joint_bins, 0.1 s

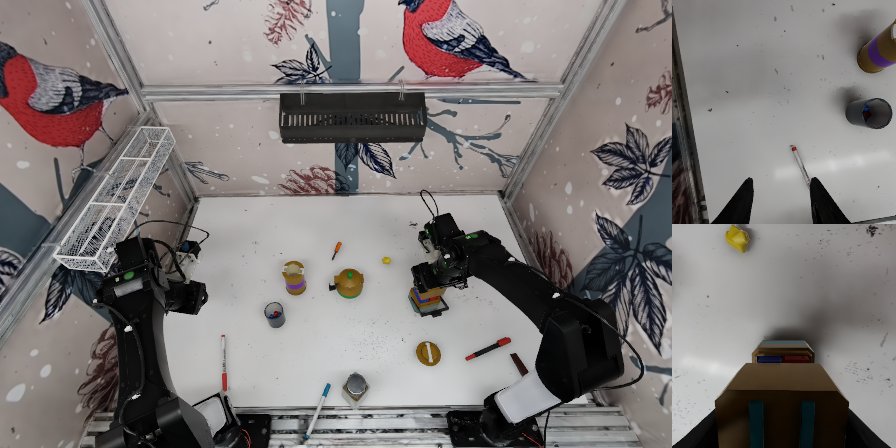R joints 19 91 70 -54 2 5, 318 -200 113, 24 6 -97, 24 -97 0, 72. L joints 27 67 65 -66 15 33, 243 374 192, 42 -7 -91, -17 -98 0, 40. Camera -119 49 883, 64 0 -77, -1 -100 -1

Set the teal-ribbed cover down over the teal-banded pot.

127 131 124 134 127 127 171 128 128 128 128 128 128 113
